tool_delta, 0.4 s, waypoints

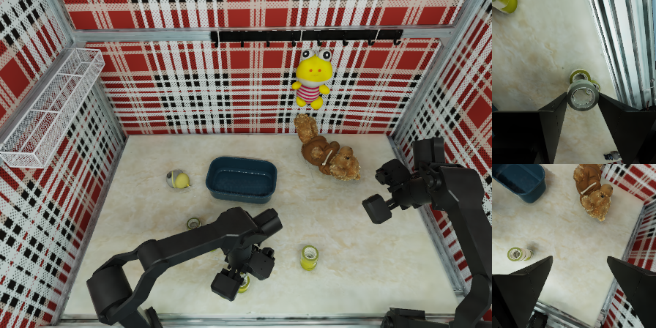R 357 650 418, -12 89 43, 88 -10 46, 86. L -24 780 281, -2 100 -1, -44 -2 -90, 43. Camera 877, -1 77 64, 100 1 0

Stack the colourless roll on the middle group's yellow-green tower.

R500500500 L502500512500500500494
